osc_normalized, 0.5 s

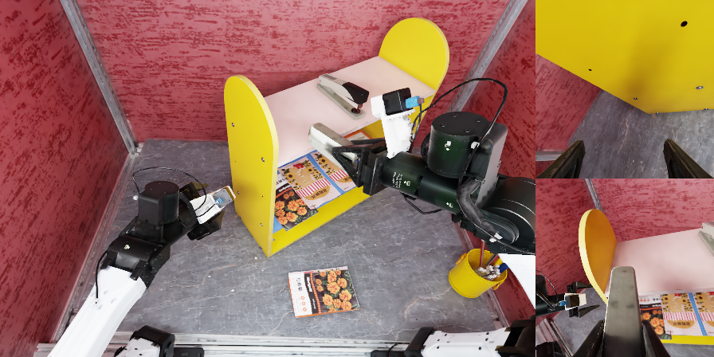R 245 -73 495, 71 64 -31, 59 -77 -24, 29. L 297 190 268, 79 -41 -45, -61 -52 -60, 67. Camera -133 64 871, 64 -1 -77, 1 -100 2

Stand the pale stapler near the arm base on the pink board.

[0.409, 0.113, -0.022, -0.119, -0.141, -0.035, 1.00, 0.003, 0.000, -0.002, 0.000, 0.000, 0.000, -0.53]
